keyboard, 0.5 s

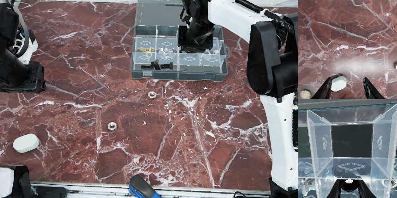R 129 669 600, -9 96 26, 99 11 -4, 23. L -291 565 386, 2 96 28, 100 0 -5, 49. Camera 708, 0 85 53, 100 0 0

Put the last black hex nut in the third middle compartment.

R> z15
